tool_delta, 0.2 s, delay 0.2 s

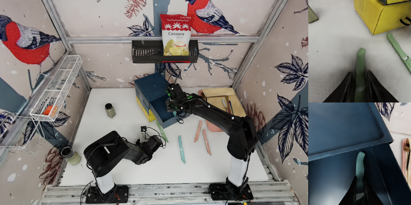R 109 703 564, -14 78 62, 97 -1 23, 18. L -53 870 424, -10 63 77, 99 1 13, 37. Camera 883, 0 77 64, 100 -1 0

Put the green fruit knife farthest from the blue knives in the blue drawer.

R501499499500502500511 L489499502499496502463
